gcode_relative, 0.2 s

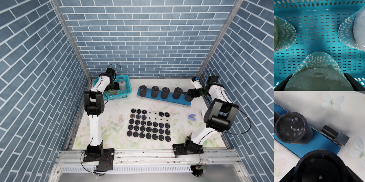R 383 -431 156, 54 18 -83, 30 -95 -1, 69. L 514 240 97, 31 3 -95, 8 -100 -1, 78. Camera -154 53 883, 63 -3 -78, -6 -100 -1

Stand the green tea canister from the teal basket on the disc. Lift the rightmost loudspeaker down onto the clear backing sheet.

T1 G91 G1 X-20.0 Y21.3 Z2.9 A0.0 B-0.1 C3.4 S58.1
T2 G91 G1 X-3.0 Y0.6 Z19.3 A0.0 B0.2 C0.0 S66.1
